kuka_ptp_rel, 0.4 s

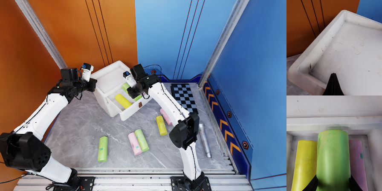R joints 34 123 131 -60 -7 -9, 442 9 238, 44 43 -79, 70 -72 0, 40. L joints -3 96 88 -23 14 10, 495 233 282, 83 -28 -48, -33 -94 -2, 0. Camera -58 -63 795, 65 0 -76, 0 -100 -1

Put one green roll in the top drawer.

R: PTP_REL {A1 0.51, A2 1.46, A3 -1.18, A4 0.15, A5 -0.20, A6 0.70}
R: GRIP(0.0)
L: GRIP(0.4)
